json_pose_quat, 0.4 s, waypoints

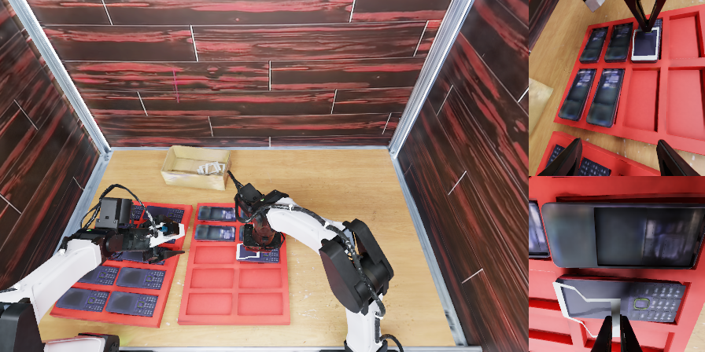R 283 -54 68, 5 15 -99, 1 -99 -15, 6. L 283 166 125, 32 -71 -63, -94 -17 -29, 65. Camera -109 -79 879, 63 1 -77, 0 -100 -1
{"right": {"position": [0.283, -0.054, 0.068], "rotation": [0.073, -0.997, -0.003, -0.024], "gripper": 0.006}, "left": {"position": [0.283, 0.166, 0.125], "rotation": [0.159, 0.651, -0.625, 0.401], "gripper": 0.065}}

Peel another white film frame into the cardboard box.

{"right": {"position": [0.281, -0.051, 0.153], "rotation": [0.151, -0.981, -0.022, -0.122], "gripper": 0.000}, "left": {"rotation": [0.159, 0.651, -0.625, 0.400], "gripper": 0.064}}
